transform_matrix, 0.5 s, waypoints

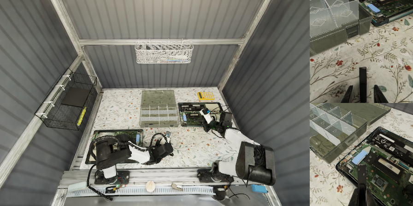R 323 -264 108, 65 54 -54, 63 -77 -1, 10. L 207 -35 44, 73 -42 -54, -50 -87 -1, 28. Camera -133 43 876, 63 0 -78, -1 -100 -1
right matrix: 0.425 0.633 0.648 0.323 0.336 -0.774 0.536 -0.264 0.841 -0.010 -0.541 0.108; gripper: 0.010
left matrix: 0.464 -0.498 0.732 0.207 -0.275 -0.867 -0.415 -0.035 0.842 -0.009 -0.540 0.044; gripper: 0.028

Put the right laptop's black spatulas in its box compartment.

right matrix: 0.428 0.635 0.644 0.322 0.331 -0.773 0.542 -0.262 0.841 -0.019 -0.540 0.108; gripper: 0.000
left matrix: 0.476 -0.484 0.734 0.207 -0.269 -0.875 -0.402 -0.036 0.837 -0.006 -0.547 0.008
